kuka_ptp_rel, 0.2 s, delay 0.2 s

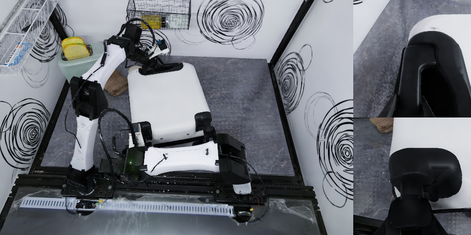R joints 91 111 93 -64 48 75, 122 86 181, 74 10 -66, 18 -98 6, 43. L joints -17 137 134 -56 40 46, 510 38 194, 20 -73 -65, -96 -27 0, 29. Camera -176 -43 894, 51 0 -86, 3 -100 2

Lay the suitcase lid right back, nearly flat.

R: PTP_REL {A1 0.05, A2 -0.05, A3 -0.05, A4 0.25, A5 -0.08, A6 0.35}
R: GRIP(36.1)
L: PTP_REL {A1 0.13, A2 -0.13, A3 0.06, A4 -0.39, A5 0.27, A6 0.34}
L: GRIP(43.7)
